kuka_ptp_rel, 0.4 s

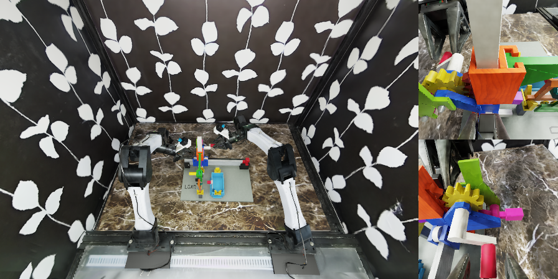R joints 22 140 119 -41 -58 -50, 464 26 124, -6 88 -47, 99 1 -12, 34. L joints 0 119 85 -55 66 91, 384 151 130, 1 -91 -40, -100 0 -2, 14. Camera -124 59 883, 63 0 -77, 1 -100 1

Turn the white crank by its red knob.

R: PTP_REL {A1 0.02, A2 0.26, A3 0.54, A4 -0.51, A5 -0.10, A6 -0.62}
R: GRIP(33.6)
L: GRIP(11.8)
